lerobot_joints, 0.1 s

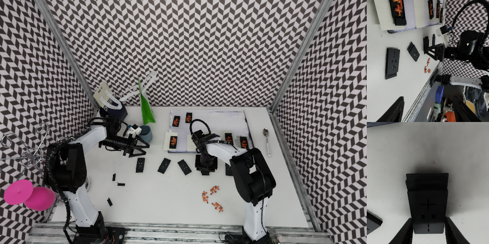R joints 30 112 76 -53 0 33, 307 -129 20, -1 -1 -100, -6 -100 1, 38. L joints 1 107 75 -60 66 3, 334 157 144, -1 -92 -40, 1 -40 92, 65. Camera -102 -61 881, 64 5 -77, 6 -100 -2
{"right_j1.pos": 29.7, "right_j2.pos": 112.1, "right_j3.pos": 75.9, "right_j4.pos": -53.2, "right_j5.pos": 0.1, "right_j6.pos": 33.0, "right_grip.pos": 41, "left_j1.pos": 0.9, "left_j2.pos": 107.1, "left_j3.pos": 75.0, "left_j4.pos": -60.4, "left_j5.pos": 66.3, "left_j6.pos": 3.1, "left_grip.pos": 69}

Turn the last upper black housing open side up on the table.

{"right_j1.pos": 29.7, "right_j2.pos": 111.8, "right_j3.pos": 76.4, "right_j4.pos": -54.0, "right_j5.pos": 0.1, "right_j6.pos": 33.0, "right_grip.pos": 38, "left_j1.pos": 0.9, "left_j2.pos": 107.1, "left_j3.pos": 75.0, "left_j4.pos": -60.4, "left_j5.pos": 66.3, "left_j6.pos": 3.1, "left_grip.pos": 69}
